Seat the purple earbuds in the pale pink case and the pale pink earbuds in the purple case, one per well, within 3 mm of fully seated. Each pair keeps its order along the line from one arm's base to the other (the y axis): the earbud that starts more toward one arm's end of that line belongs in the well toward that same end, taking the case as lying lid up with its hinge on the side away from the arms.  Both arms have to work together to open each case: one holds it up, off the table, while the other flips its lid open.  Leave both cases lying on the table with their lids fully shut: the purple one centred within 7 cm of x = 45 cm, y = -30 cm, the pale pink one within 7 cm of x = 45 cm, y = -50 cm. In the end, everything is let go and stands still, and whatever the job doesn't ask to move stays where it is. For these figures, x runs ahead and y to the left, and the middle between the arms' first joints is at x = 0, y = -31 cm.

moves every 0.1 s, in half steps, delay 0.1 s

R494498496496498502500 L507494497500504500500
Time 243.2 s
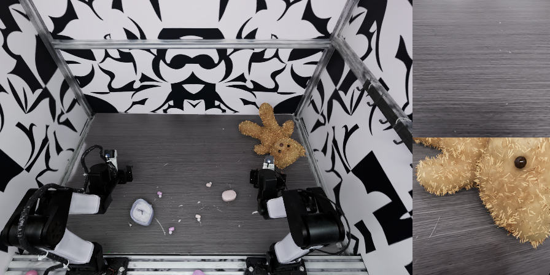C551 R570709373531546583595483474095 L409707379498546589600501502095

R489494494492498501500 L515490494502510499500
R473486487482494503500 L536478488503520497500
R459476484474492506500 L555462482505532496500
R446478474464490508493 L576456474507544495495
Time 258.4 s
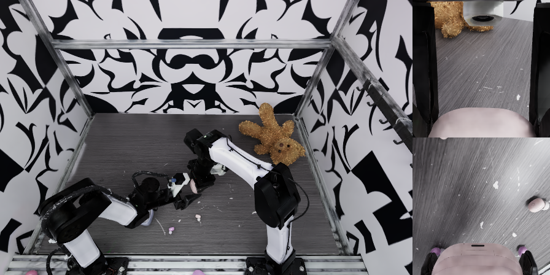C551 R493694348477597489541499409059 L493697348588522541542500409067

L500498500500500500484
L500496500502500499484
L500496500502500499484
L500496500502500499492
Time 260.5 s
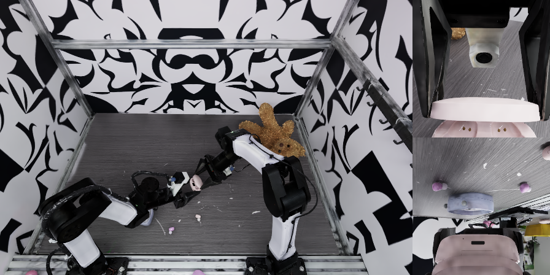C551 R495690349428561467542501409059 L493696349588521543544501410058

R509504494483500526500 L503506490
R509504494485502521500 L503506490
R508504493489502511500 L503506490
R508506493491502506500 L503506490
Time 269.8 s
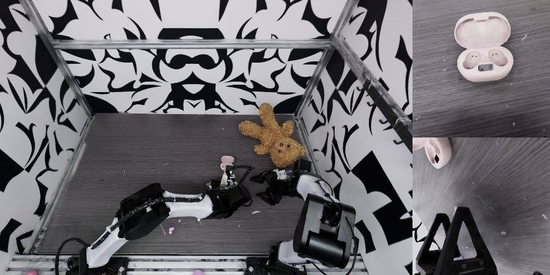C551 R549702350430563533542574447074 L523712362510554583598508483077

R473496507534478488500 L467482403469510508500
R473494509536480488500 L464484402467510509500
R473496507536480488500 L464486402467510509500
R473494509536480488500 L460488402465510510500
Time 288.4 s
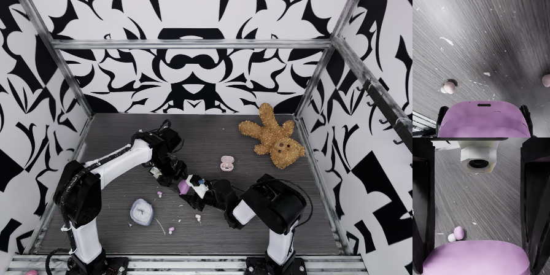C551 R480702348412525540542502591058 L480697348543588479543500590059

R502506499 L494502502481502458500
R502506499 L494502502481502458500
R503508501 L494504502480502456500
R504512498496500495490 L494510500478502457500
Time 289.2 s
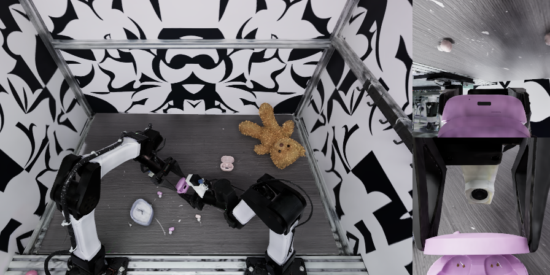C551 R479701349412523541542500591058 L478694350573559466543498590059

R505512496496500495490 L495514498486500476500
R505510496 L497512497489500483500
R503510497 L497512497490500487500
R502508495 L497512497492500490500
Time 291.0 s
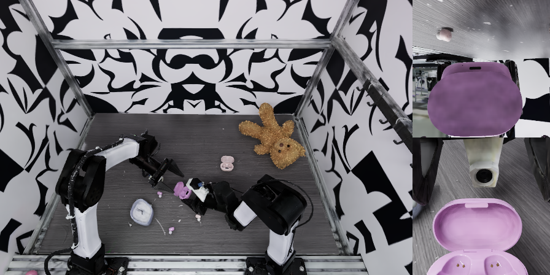C551 R482708345414534538542504591058 L476696350581546463543499590074

R484452519517500515490 L509502494
R484452519517500515490 L507502497
R485458517514500514490 L500496500
R491468510511500511490 L493492505
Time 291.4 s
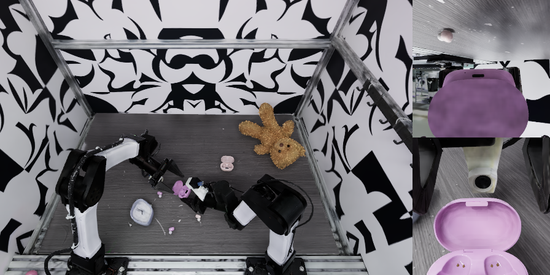C551 R481706347413531539542503591058 L476696350580546462543499590074

R497480508507500508490 L477486514
R500490504 L464480519503502501500
R501492513500508500490 L452486520506508504500
R504492520497516499490 L444492516509514507500
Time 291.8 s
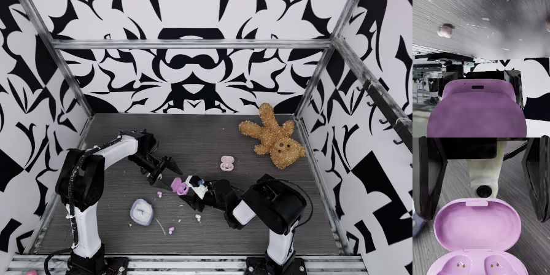C551 R480702348412526539541501591058 L474693352580547463544498590074

R506488536494528496490 L450504503513524512500
R509486548493540494490 L455512495519532514500
R510484556491548495490 L459518489522538517500
R512490562491554493490 L457522489525540518500
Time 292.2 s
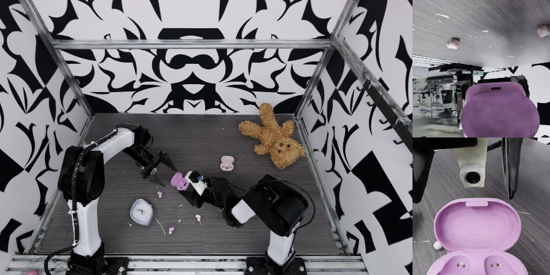C551 R479700353417526549551501586058 L467693355574555460553492585074

R520504565488558492490 L458526491527542519500
R523508568487560490490 L458528491527542519500
R525514567487560490490 L458528493527542519500
R527522567487562490490 L457528494527542519500
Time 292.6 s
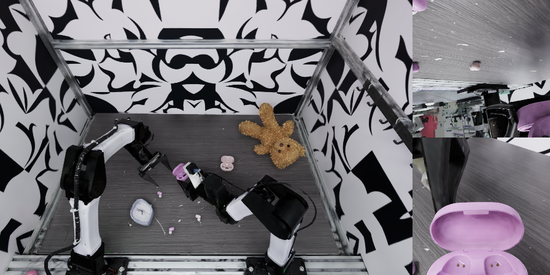C551 R479698362431528566570503571058 L462695355561567457568485572074

R528538564487562488490 L459528495528544521500
R531550561486562486490 L460526497530544520500
R533554560486562486490 L461524499532544519500
R535550559488562487490 L460522501534544519500
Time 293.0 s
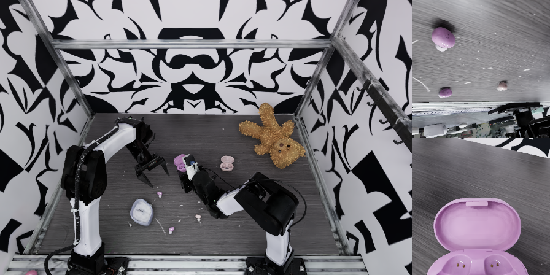C551 R480700372451532581586504551058 L457699355546577456582483555074

R534554557488562487490 L461518505533542517500
R534558553488560487490 L465512504533538517500
R534564542488554487490 L471504503529530512500
R536562531491546489490 L478498505523524508500
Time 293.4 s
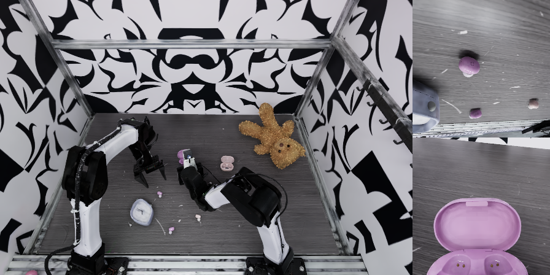C551 R481706382474536590596504526058 L452703355531586459592485537074

R534552514493534488490 L483494507517516506500
R528546506494526490490 L487496505512512504500
R522538502496520491490 L493494503512508502500
R517534500496516491490 L494492502509506501500
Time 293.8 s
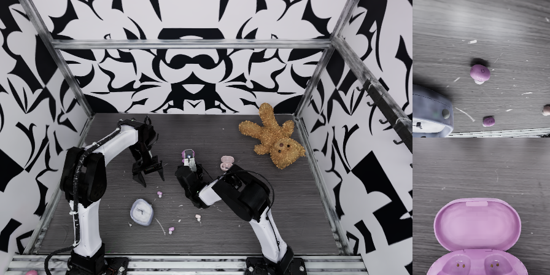C551 R483713386487539591599503512058 L450704355526589461594486530074

R516528498496512491490 L496490502508504499500
R515524494497510493490 L496490502508504499500
R513524495499508492490 L497490499506504500500
R513526495499508492490 L498494501
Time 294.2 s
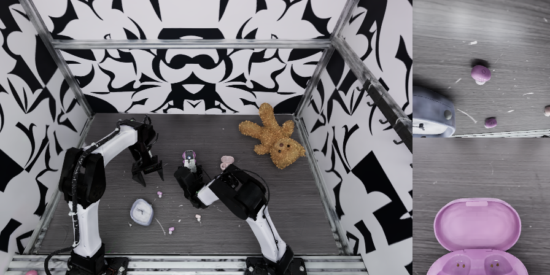C551 R484717387490540591600503510058 L450703355525589463595485528074

R511522495499506492490
R509514496500506494490
R509510496502506495490
R509508496502506495490
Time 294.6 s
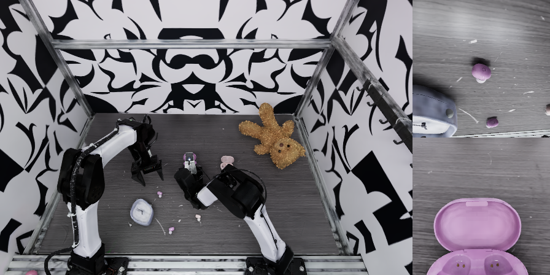C551 R484720386491541591600501509058 L450702355525590464595485527074

R509508496500506494490
R511506495500506494490
R511504495500506494490
R511504495500506494490
R511506495500506494490
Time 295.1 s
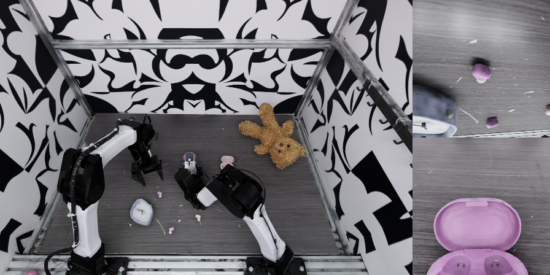C551 R484720387491541591600502509058 L450702355525590464595485527074

R509506496500506494490
R507506495500504494490
R505508496
R504506498
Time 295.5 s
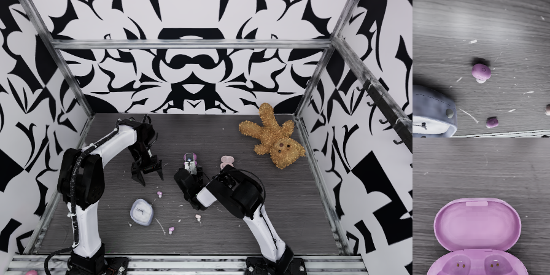C551 R485720386493540592600500507058 L450702355525590464595485527074

R504506498
R502504499
hold
hold
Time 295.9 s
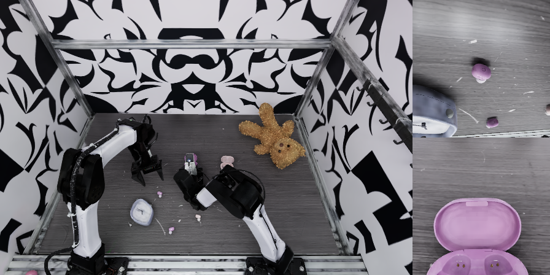C551 R485720386495540591600499506058 L450702355525590464595485527074

hold
R500502500500500500520
R500502500500500500520
R500502500500500500515
hold
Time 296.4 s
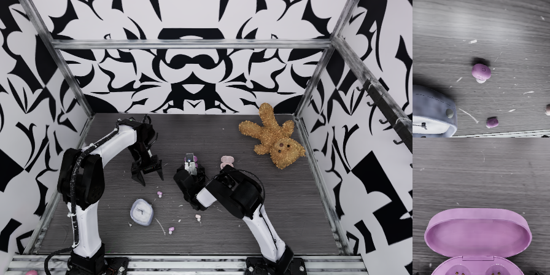C551 R485721386495540591600499506076 L450702355525590464595485527074

hold
hold
R500496494 L500502500500504500500
R500492489 L502504499501506502500
R502476473 L503510497502516504495
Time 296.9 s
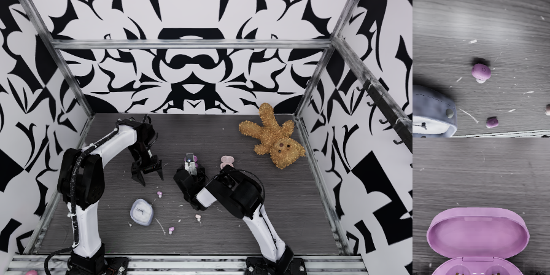C551 R485721386495540591600499506077 L450702355525590464595485527074

R505462459 L503514497502524506495
R516442444498500501495 L503518497503532507494
R525424438497502503495 L501520497504536509494
R527426450498504505494 L498518496504532509494
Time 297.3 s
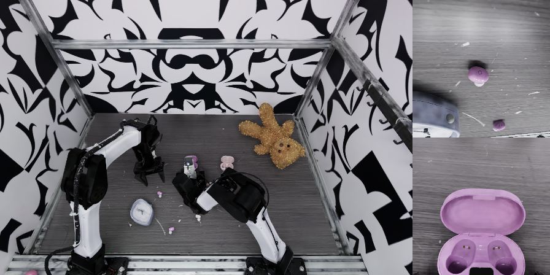C551 R485718380494542591600497508074 L452704355519591464598486516067

R540440449497504503494 L496516495504532509494
R554462441491504499494 L494516496504532509494
R559478437490502496494 L495516498503530507494
R561488436491502499494 L495516498501530508494
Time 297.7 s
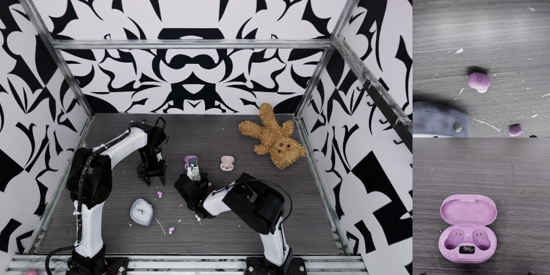C551 R490709372494543590600499508065 L453706354510593464599489500058

R561502436492504501494 L495518498502530510494
R562516436489504500494 L495516498502530510494
R545508456494504500494 L494512496501522508494
R536508466494504502494 L493510499502520506494
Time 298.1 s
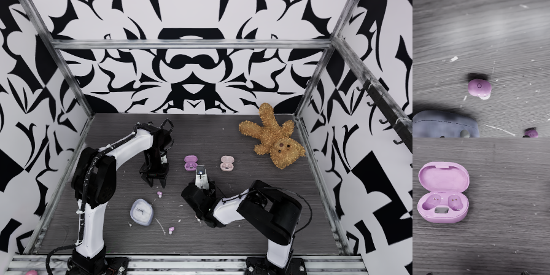C551 R498710362494548588600498508057 L454708353502593464599492486049

R531510470497502503494 L492508501502516506494
R533514469496502502494 L494510500500516506494
R529510471497502503494 L496510500500514506494
R520500479500502506494 L496512500500514504500
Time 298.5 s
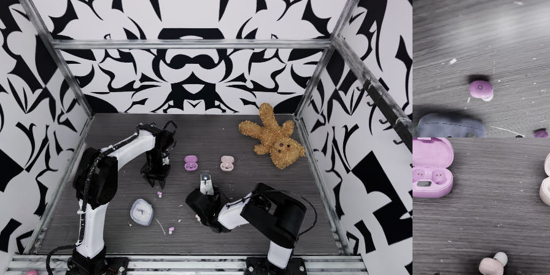C551 R503714357496551586600496507048 L453709353498594465597494478040

R515496483500502506494 L496510502500510504500
R514496488502502506494 L494508502502510504500
R513496488503502507494 L496508502502508504500
R514498488502502506500 L496508502502508504500
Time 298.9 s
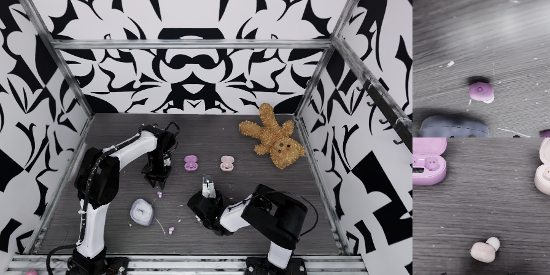C551 R505716355496552585600496507039 L454709353496594466596495474038

R513500488502502506500 L496508502502508504500
R510496492502502506500 L494508502502506504500
R509494494502502506500 L494508502500506504500
R507492495502502506500 L494508502
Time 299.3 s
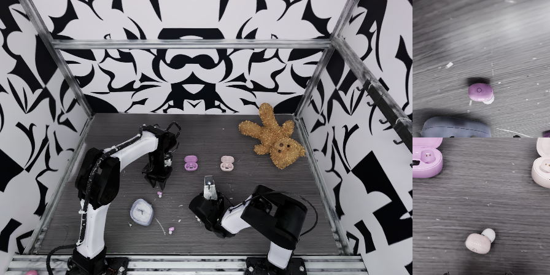C551 R506717354495552585600497507037 L454710353494594467596496471038

R507492495 L496508502
R507492495 L498504501
R507492495
R506492498
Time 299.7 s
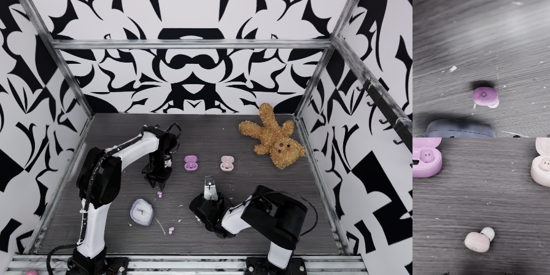C551 R506717354495552585600498507037 L453711353492594466595497470038

R502490499
R501494502
hold
hold
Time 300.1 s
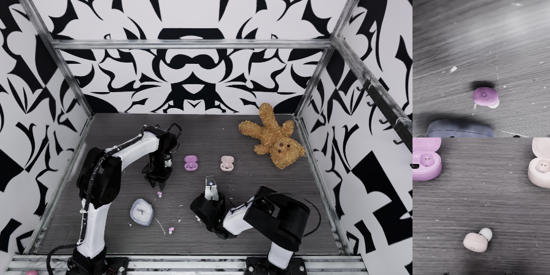C551 R506716353495551586600500507037 L453711353492594466595497469038

hold
R501502502500504500500
R500504504500508500500
R496506512500518500500
R492510516500526500500
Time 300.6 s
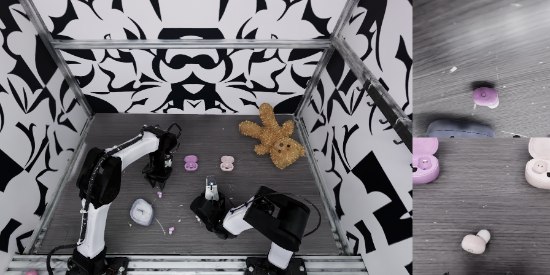C551 R507715354496551586600501504037 L453711353492594467595497469038

R492518523499534498500
R502524521498538496500
R513528521498534494500
R519526516497526493500
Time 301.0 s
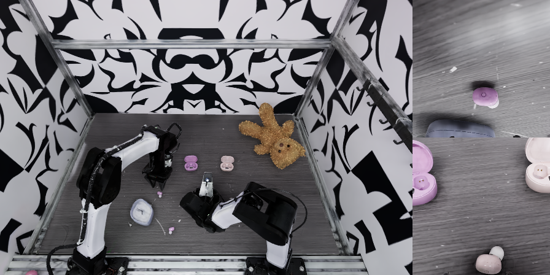C551 R503715358507549587599505489037 L453711353492594467595497469038

R522526512496518491500
R520524511496512491500
R519522514496508491500
R517520515496506491500
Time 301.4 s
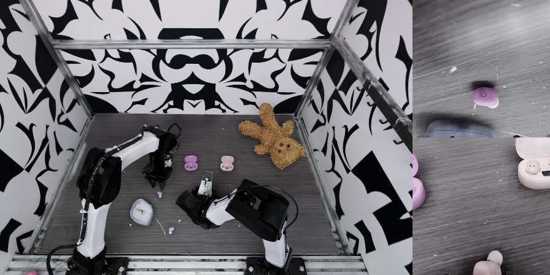C551 R504717360514549586598505482037 L453711353492594467595497469038

R514518514497504493500
R510516513497504493500
R506514510498502494500
R504512509498502494500
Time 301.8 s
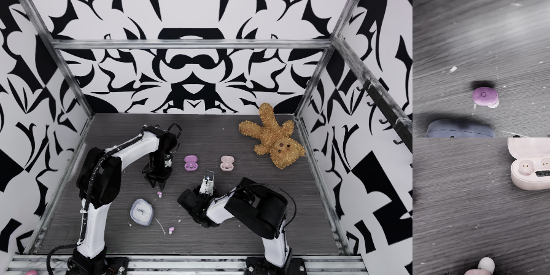C551 R505718361516549586598504479037 L453711353492594466595497469038

R503512507497500493500
R504512505497500493500
R504512505497500493500
R504512505497500493500
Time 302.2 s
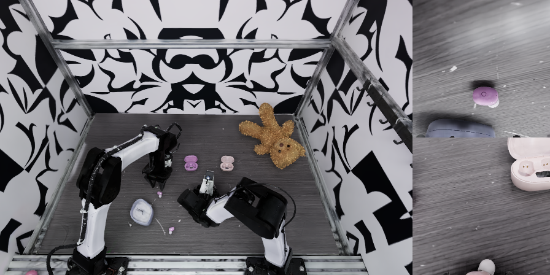C551 R505718361516549586598505479037 L453711353492594466595497469038

R504510505498500494500
R502506504
hold
hold
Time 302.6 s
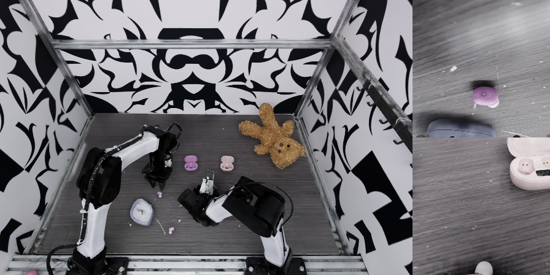C551 R506720362517550585598502479037 L453711353492594466595497469038

hold
hold
R500500500500500500495
R500500500500500500495
R500500500500500500494
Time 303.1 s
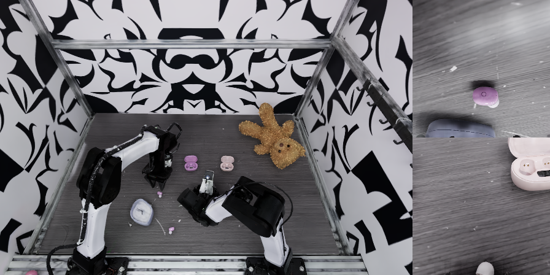C551 R506720362517550585598502479034 L453711353492594466595497469038

R500500500500500500494
R500502500500500500494
R500500500500500500494
R500500500500500500494
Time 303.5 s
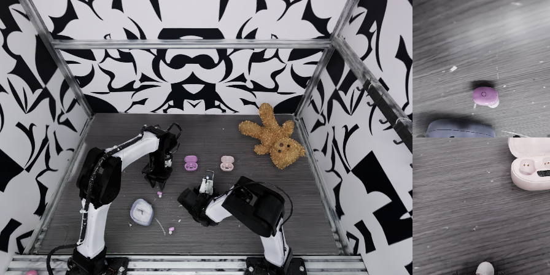C551 R506720362517550585598502479025 L453711353492594466595497469038

R500500500500500500494
R500500500500500500494
R500500500500500500494
R500500500500500500494
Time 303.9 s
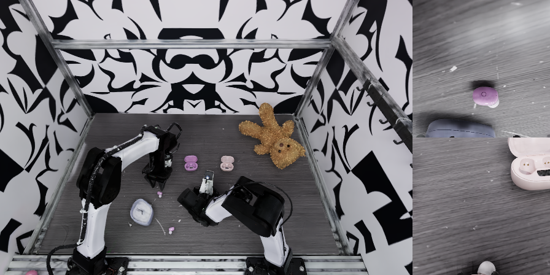C551 R506720362517550585598502479019 L453711353492594466595497469038

R500500500500500500495
R500500500500500500507
hold
hold
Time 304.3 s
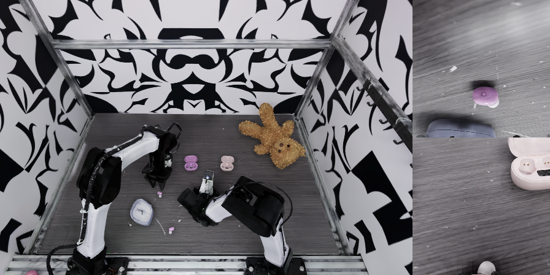C551 R506720362517550585598502479019 L453711353492594466595497469038

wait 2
R500494500
R500488500
R499476503497504503500
R497464503494506507500
R493454509489512515500
R492452512483516522500
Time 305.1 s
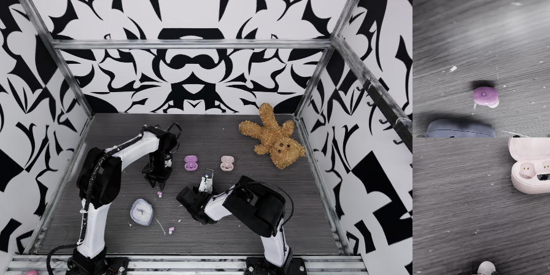C551 R505718363519551584597502477019 L453711353492594466595497469038

R490466513475522528500
R494480507467524531500
R496490502463526530500
R497498499459526532500
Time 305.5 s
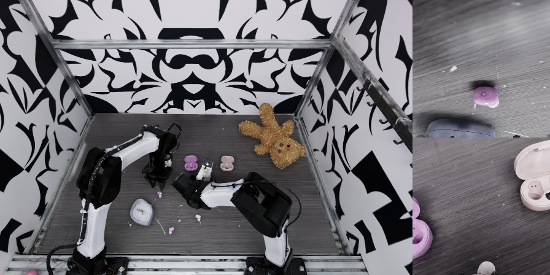C551 R502710369520559578593514466019 L453711353492594466595497469038

R496502495459526532500
R495510493456526531500
R494518491454526530500
R494520490454526530500
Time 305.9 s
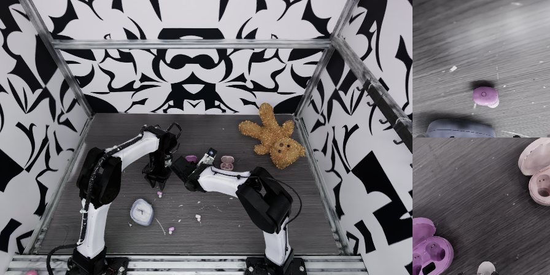C551 R499706374518572567584524451019 L453711353492594466595497469038

R492516490455526531500
R491514489455526531500
R488514487455526533500
R486514486455526533500
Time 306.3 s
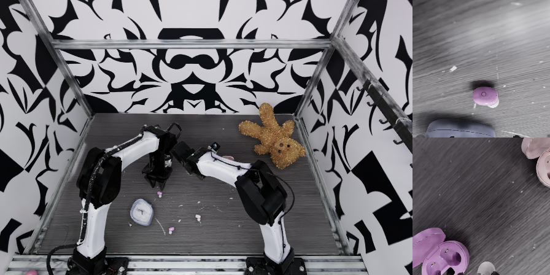C551 R497705378513584552572528436019 L453711353492594466595497469038

R485514484455526533500
R483512485455526533500
R481512486455528533500
R481510486455528533500
